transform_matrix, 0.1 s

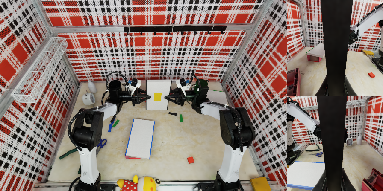R 420 -66 237, 0 100 0, 100 0 -10, 16. L 421 32 240, 0 -100 0, -100 0 10, 16. Camera -112 57 890, 63 0 -77, -1 -100 -1
right matrix: 0.100 0.995 0.002 0.420 0.001 -0.002 1.000 -0.066 0.995 -0.100 -0.002 0.237; gripper: 0.016
left matrix: 0.099 -0.995 0.002 0.421 0.005 -0.002 -1.000 0.032 0.995 0.099 0.004 0.240; gripper: 0.016

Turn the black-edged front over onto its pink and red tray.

right matrix: -0.403 0.915 0.003 0.419 0.004 -0.002 1.000 -0.065 0.915 0.403 -0.002 0.233; gripper: 0.000
left matrix: -0.403 -0.915 0.007 0.419 -0.001 -0.007 -1.000 0.031 0.915 -0.403 0.002 0.232; gripper: 0.000
